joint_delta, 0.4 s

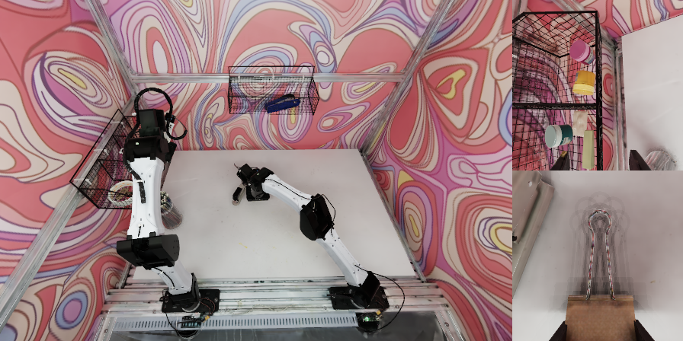R joints 44 150 140 -67 12 40, 420 56 30, 30 0 -95, 4 -100 1, 48. L joints 7 98 122 -67 -21 29, 416 412 368, 63 43 -65, -1 -83 -56, 42. Camera -124 67 892, 64 -1 -77, -1 -100 0

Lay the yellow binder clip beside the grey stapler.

R491519510517516510514 L456265167695570487499
